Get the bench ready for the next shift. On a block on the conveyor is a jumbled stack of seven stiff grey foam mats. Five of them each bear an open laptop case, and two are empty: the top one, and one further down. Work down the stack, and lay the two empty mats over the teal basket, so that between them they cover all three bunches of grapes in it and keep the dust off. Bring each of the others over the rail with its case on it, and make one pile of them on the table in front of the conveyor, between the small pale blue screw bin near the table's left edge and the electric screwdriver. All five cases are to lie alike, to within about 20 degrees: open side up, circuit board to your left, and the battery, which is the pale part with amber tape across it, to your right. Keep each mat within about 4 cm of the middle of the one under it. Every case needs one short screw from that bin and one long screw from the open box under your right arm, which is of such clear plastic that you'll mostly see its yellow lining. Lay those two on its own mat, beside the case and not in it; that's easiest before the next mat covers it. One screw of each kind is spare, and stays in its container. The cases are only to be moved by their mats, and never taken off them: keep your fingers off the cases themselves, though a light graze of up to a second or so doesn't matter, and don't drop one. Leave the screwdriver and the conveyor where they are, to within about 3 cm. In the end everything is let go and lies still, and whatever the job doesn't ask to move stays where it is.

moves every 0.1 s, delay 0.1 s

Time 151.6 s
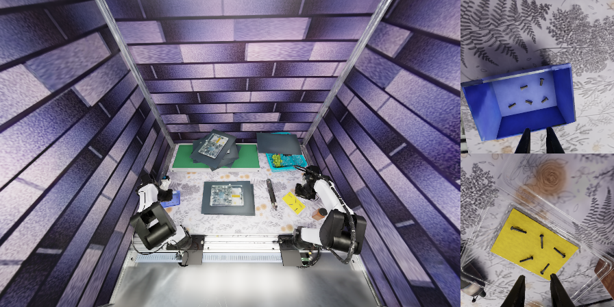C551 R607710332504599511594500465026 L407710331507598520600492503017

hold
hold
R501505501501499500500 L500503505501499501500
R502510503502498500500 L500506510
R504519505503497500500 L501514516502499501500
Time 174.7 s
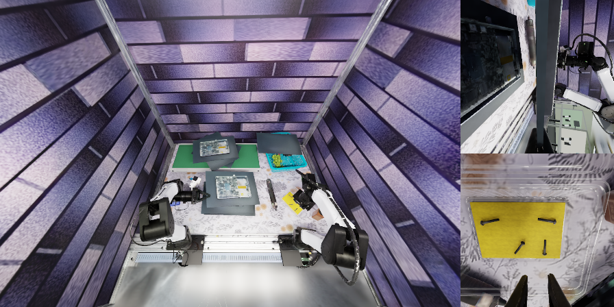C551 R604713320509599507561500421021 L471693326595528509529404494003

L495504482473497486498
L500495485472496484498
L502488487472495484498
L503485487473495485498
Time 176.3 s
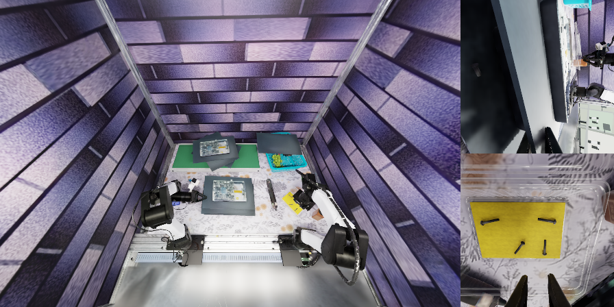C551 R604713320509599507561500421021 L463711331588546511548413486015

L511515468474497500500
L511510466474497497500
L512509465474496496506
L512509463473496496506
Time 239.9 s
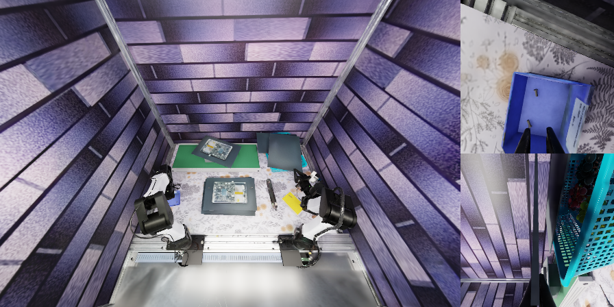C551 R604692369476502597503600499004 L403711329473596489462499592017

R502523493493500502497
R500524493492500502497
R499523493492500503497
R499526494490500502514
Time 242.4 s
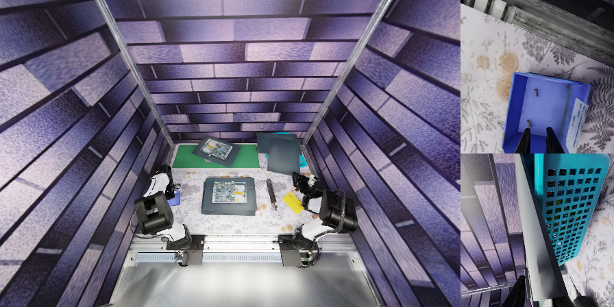C551 R605703368477521595505598480026 L403711329473596489462500592017

R500500477498497501500 L509484511507504498500
R502495468499496501500 L513479524515507497500
R501488467500495497500 L515478534522510497505
R496486472500494494500 L517478542526513497505
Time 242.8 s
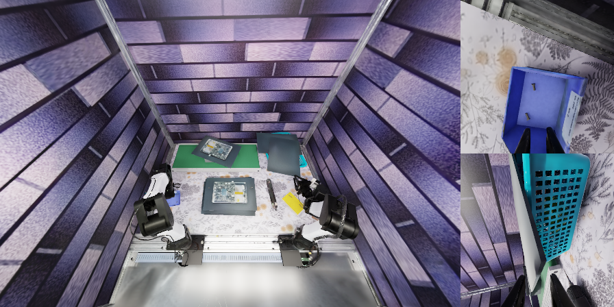C551 R607702360478523595505597478026 L405708332475597497464493593019

R490479484504490489500 L517482546528514497506
R487476491506488485500 L517486546528515497500
R486480497508486482500 L517490545528516497505
R487479502510485479500 L517491546529516497500
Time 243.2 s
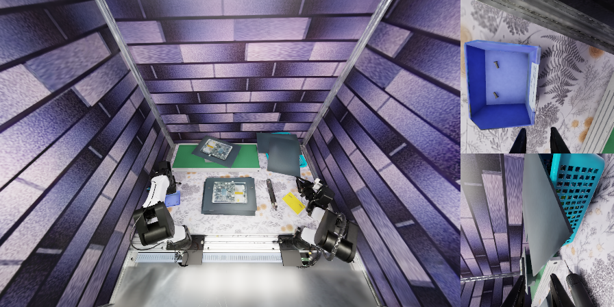C551 R605696356473521594520597484026 L409704343479595523474472593025

R487478504512485477500 L515488550530517498500
R486477504513484476500 L515486552532517498500
R485476505515484476500 L514483553533517498505
R483475505516484476500 L514482552533517498505
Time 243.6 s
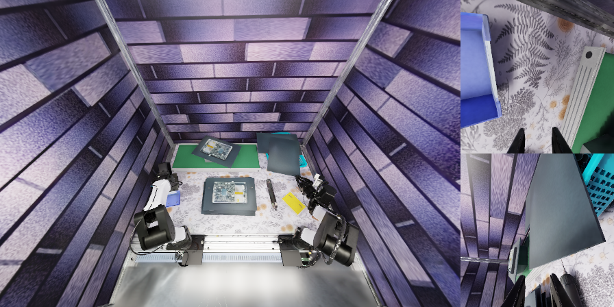C551 R603692358466519592541591497026 L412704354487588546484452586029

R481476506516484476505 L513479553534517499500
R482477506516484477505 L511477553535517500500
R482478506517484477506 L510478552535516500500
R482479506517485478500 L509479551534516499500
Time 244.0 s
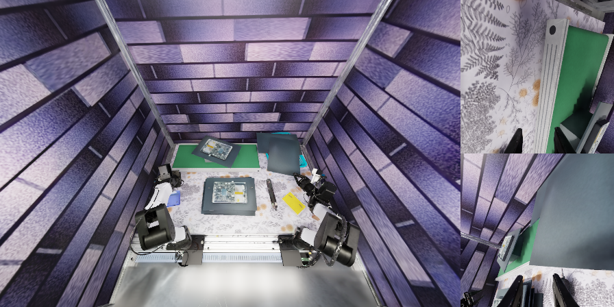C551 R598686360457515589560579516032 L415703366497573568492432573031

R481482506516485478505 L510478550534516499500
R481480507517485478500 L509475549535516500500
R482480508518486479500 L510473547536517501500
R482482507518486480500 L510471545537517501500
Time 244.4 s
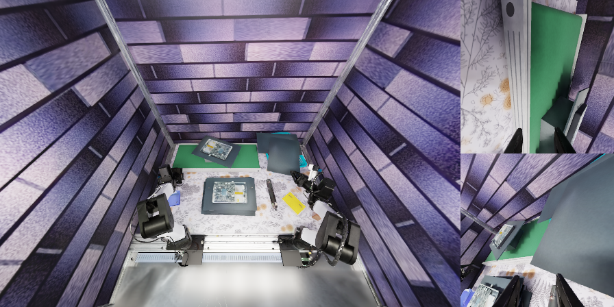C551 R594683362450513586570564532036 L417704376508558581496419559031

R481484507518486480505 L511470543537517501500
R481481507520486479505 L511468541537516500500
R481479508522486479506 L512468538537516500500
R481481507522486480500 L511465538537516500500
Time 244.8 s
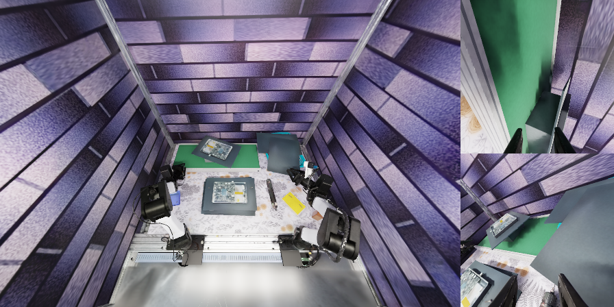C551 R589681364442511581575545548041 L419706388520538590498408539031

R481482507522486480500 L510463541537515500500
R480482507522486481500 L511462542537514500500
R480482508523486481505 L510470533529511501500
R480484508523487482505 L512480523521509501500
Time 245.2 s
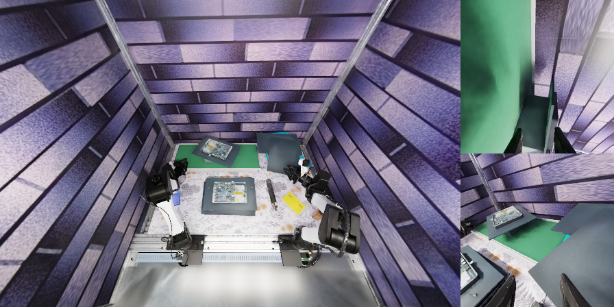C551 R584678367434509575575521563045 L419708401530516594497402518031

R480486507524487482506 L511480510515507502500
R480486507524487483500 L511479505512506503500
R480485507525487483500 L511480501510505503500
R481485507525487484500 L510481501510504503500
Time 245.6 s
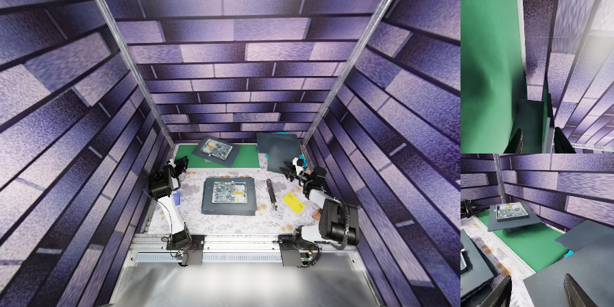C551 R578676370427506568567492574051 L419707405533509594496401510031

R480487507525487484500 L510481501509504503500
R480489507525487484500 L509482501509504503500
R480490507525488485500 L508484500508503503500
R480490506525488486500 L505487500507502502500
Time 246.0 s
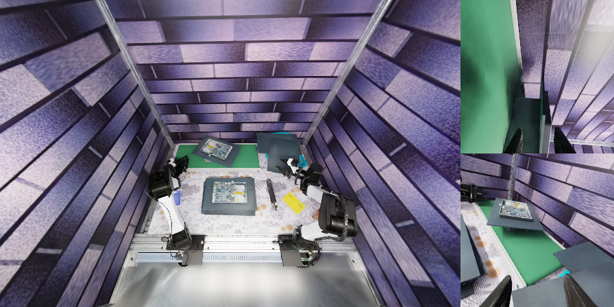C551 R573675372421504561557469576051 L420705405535506593497400507031

R480492506525488486500 L502491500505501501500
R480492507525488487500 L501496500
R480493507526488487500
R481495506526488488500 L499502500
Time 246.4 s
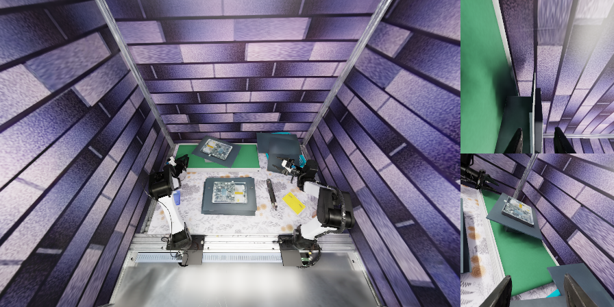C551 R567675375416503554543445571051 L421702405537501593499400501031

R481496506526488488500 L500503500
R481496505526488489500 L499503500
R480496506526488489500 L499502500
R480498505526488490500 L500502500
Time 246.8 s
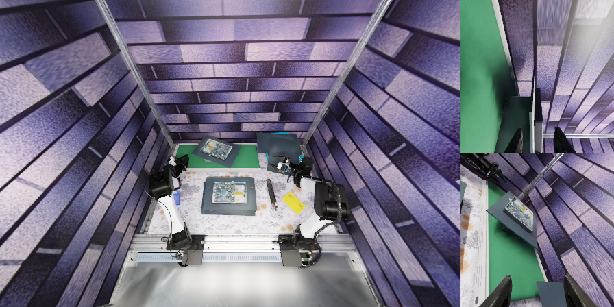C551 R562675377411502545529425559051 L421702405537501593499400501031

R481499505526488491500
R482501505526488491500
R481502505526488492500
R481501506526488492500
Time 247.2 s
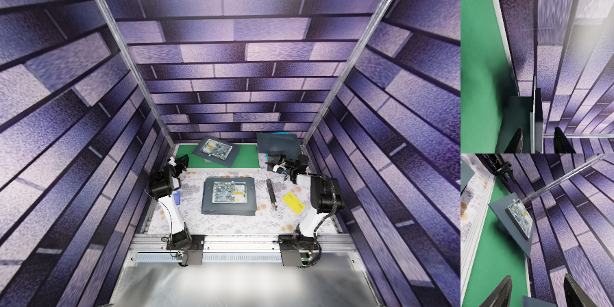C551 R557677380407501536516410541051 L421702405537501593499400501031

R480503506526488493500
R481504505525489493500
R486503502518492495500
R488502501514493497500
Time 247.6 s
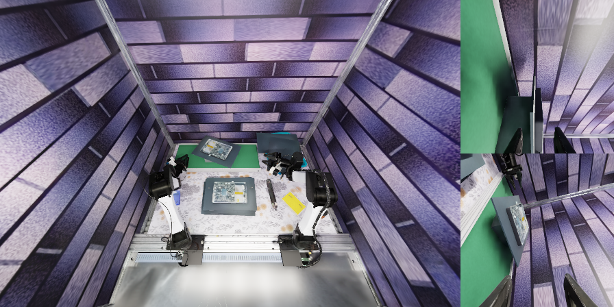C551 R551679382404500527505402519051 L421702405537501593499400501031

R489501502511494498500
R489502503509495498500
R488503503507495498500
R489502502507495498500
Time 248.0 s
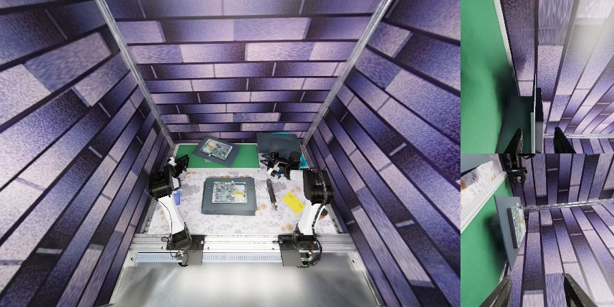C551 R549680383403500523502400507051 L421703405537501593499400502031

R490503503505495499500
R491505503504496499500
R493504501501497499500
R494501500
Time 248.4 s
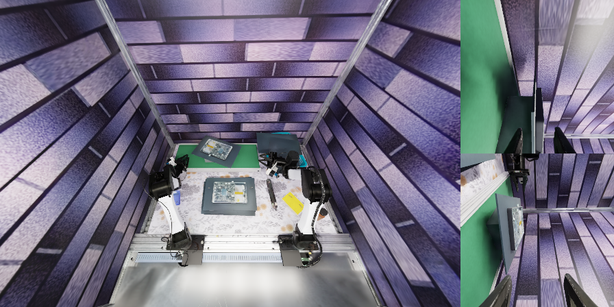C551 R546681384402500521500400500051 L421703405537501593499400502031

R496499500
R497498500
R497498500
R497498500498498501500
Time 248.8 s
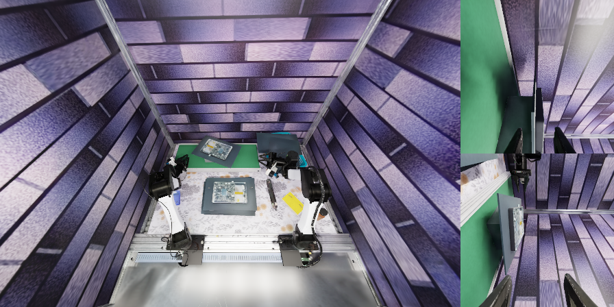C551 R546681384402500520500400498051 L421703405537501593499400502031

R497498500
R498499500
hold
hold
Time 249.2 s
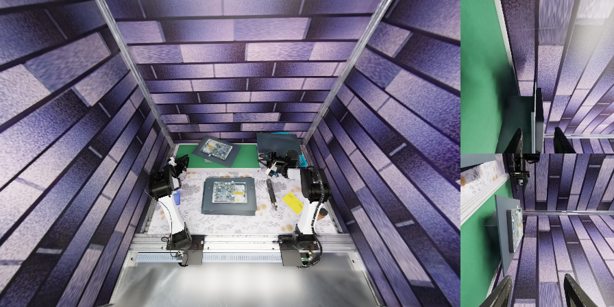C551 R545680384402500519500400499051 L421703405537501593499400502031

hold
hold
hold
hold
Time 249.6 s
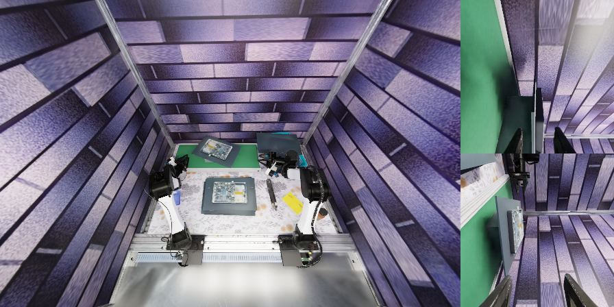C551 R545681384402499518501400500051 L421703405537501593499400502031

hold
hold
L503500505500496501500
L506500509500493501500
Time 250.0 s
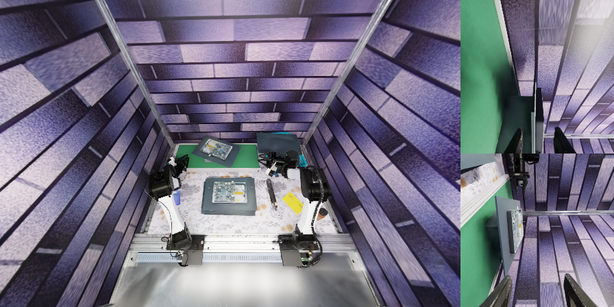C551 R545681384402499518501400500051 L422703405537501593499400502031

L515500513500492501500
L520500514500491500500
L520500513500491501500
L517499511500491501500
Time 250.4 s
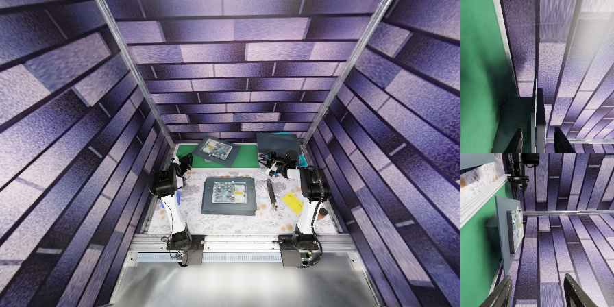C551 R545681384402499518501400500051 L429703409533502594499400502031

L513499509500491501500
L511499508500491501500
L508498505500494501500
L506498503501496500500
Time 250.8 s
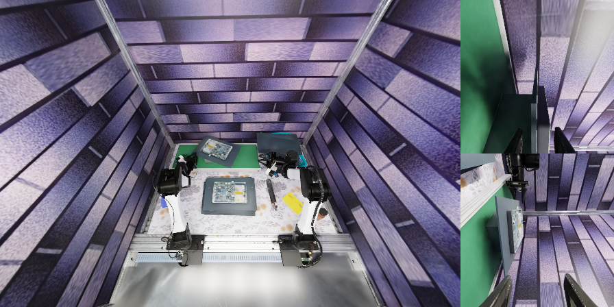C551 R545681384402499518501400500051 L437703411529502596499400503031

L501497502501497500491
L498497501501498500491
L496497501501498501495
L496497501
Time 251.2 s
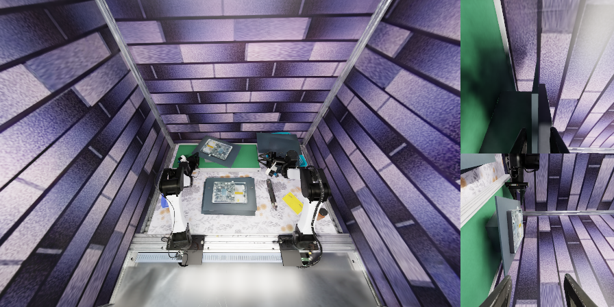C551 R545681384402499518501400500051 L439704412528503596499400503023

L496497501
L496497500
L496497500501498500477
L497497500501499500477
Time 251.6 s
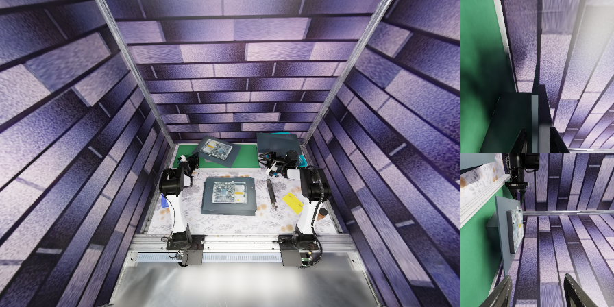C551 R545681384402499518501400500051 L439704412527503596499400503016

L498497500501499500492
L498496500
L498496500
L498496500
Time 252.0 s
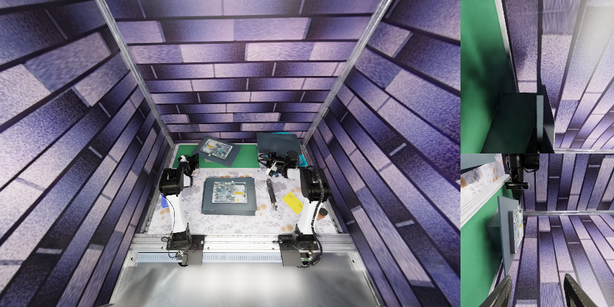C551 R545681384402499518501400500051 L439704412527503596499400503004

L498493500
L498489500500499500497
L498481500
L498472500
L498466500
L498460501504500500497
L499463501506500499497
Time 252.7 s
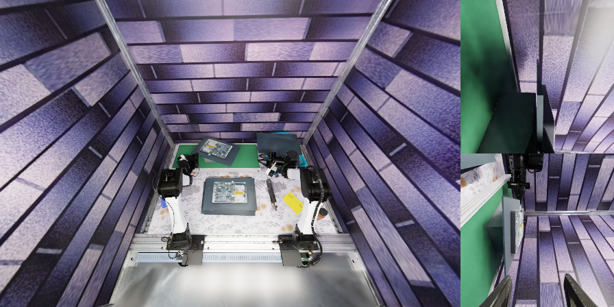C551 R545681384402499518501400500051 L438702411526509596501400509004

L500466502507501499497
L501467502509501498497
L501467502509501498497
L501467502509501498497
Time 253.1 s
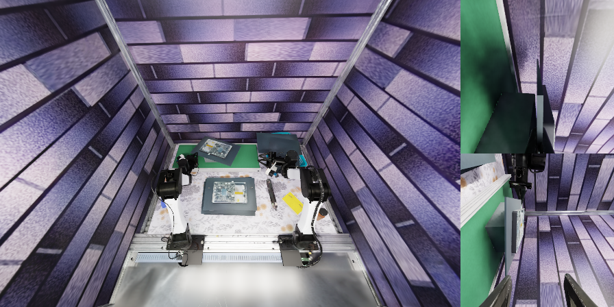C551 R545681384402499518501400500051 L438701411525510596501401510004

L501468502509501498497
L501469502509501498497
L501472502508501498497
L501478502507501499497
L501485502505501499497
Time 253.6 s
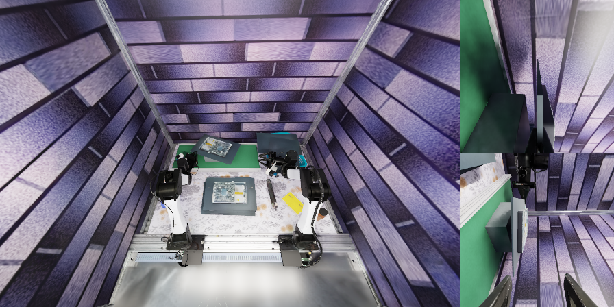C551 R545681384402499518501400500051 L438696411525506597500400506003

L501490502504501500497
L501494502
L501496502
L501499501
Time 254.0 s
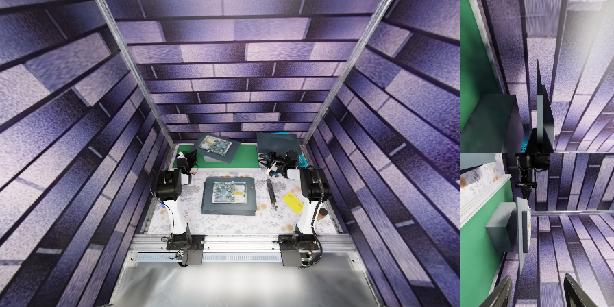C551 R545681384402499518501400500051 L438693412525503597500400503003

hold
L500503500
L500504500
L500504500
L500503500
L500503500
L500503500
L500503500
L500503500
L500503500
L500503500
L505502498499504500498
L509501496498508500498
L516497492498515500498
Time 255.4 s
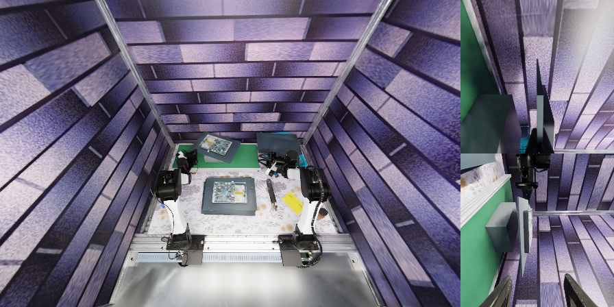C551 R545681384402499518501400500051 L438692412527502596500400502003

L521494489497520500498
L525489486498524499498
L528483483498526499498
L531481482499527498498
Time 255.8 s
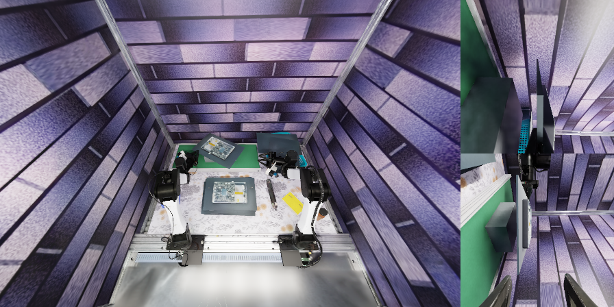C551 R545681384402499518501400500051 L443692410542503591499400504003

L532484480498528498498
L534489480496528498498
L535495479494527497498
L537498479492527497498
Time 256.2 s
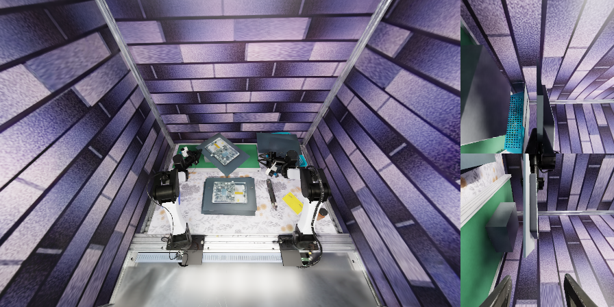C551 R545681384402499518501400500051 L452685405566500575500400500003

L541500478491527497498
L546500479492528498498
L549501479492527498498
L539505483492521498498
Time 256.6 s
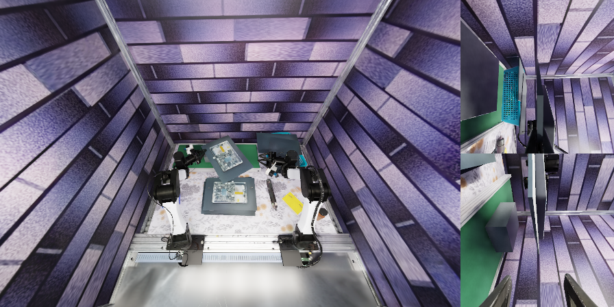C551 R545681384402499518501400500051 L461681402581498559500400497003

L533510486491518499498
L527514489490515499498
L524515493490513499498
L522519495489511499498
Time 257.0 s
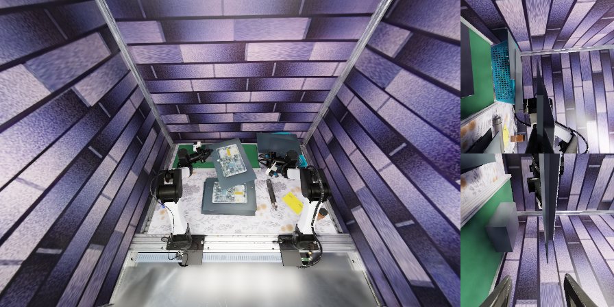C551 R545681384402499518501400500051 L473675397591497540500400491003

L516524497487508499498
L514526498486507499498
L512526500487505500498
L512524501487505500498
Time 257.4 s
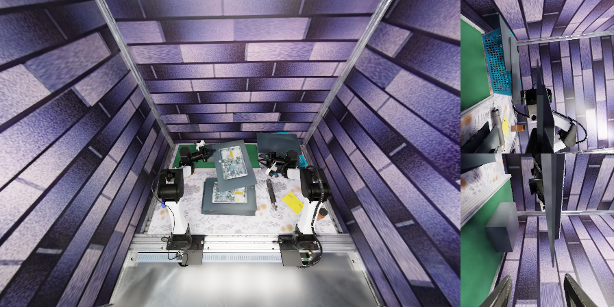C551 R545681384402499518501400500051 L477674396594496533500401490003

L512524501487504500498
L513526501487505500498
L513528501487505500498
L510528502486504500498
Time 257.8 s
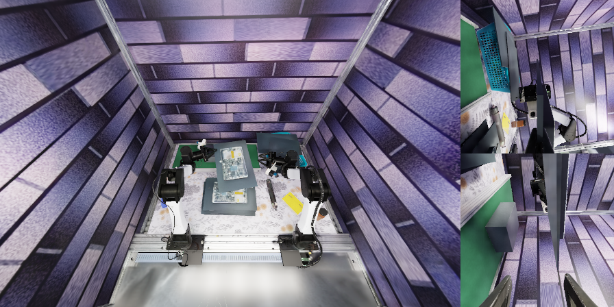C551 R545681384402499518501400500051 L480673395596496528500401487003

L507528502486502500498
L504526503486500500498
L503526504486500500498
L503526504486499500498
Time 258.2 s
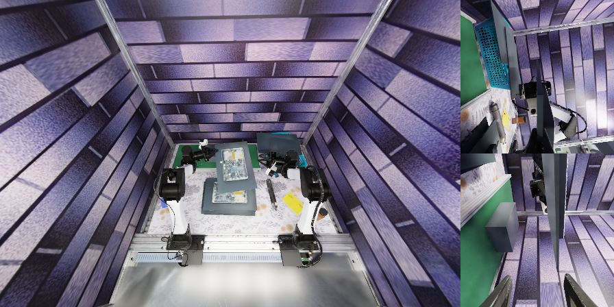C551 R545681384402499518501400500051 L481673395597496526500401487003

L503526504486499500498
L503525504486499500498
L502522504488499500498
L500516503490499500498
L499509502493499500498
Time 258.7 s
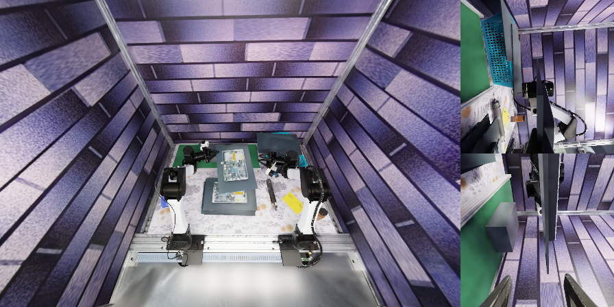C551 R545681384402499518501400500051 L482678395597498525500400495003

L499504501496499500498
hold
hold
L500499498
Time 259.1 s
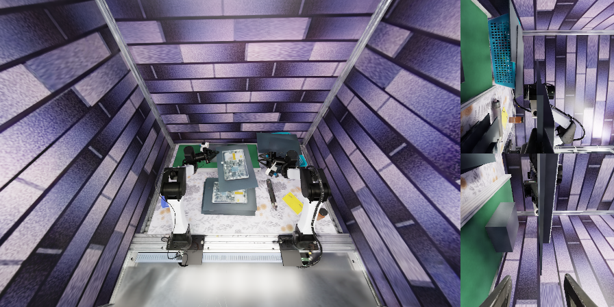C551 R545681384402499518501400500051 L482680396596500527500400500003

L500499498
L500498498
L501498497
L501499498
L501499498
L500499498
L500499498
L500499498
L500498499
L500498499
L500497499
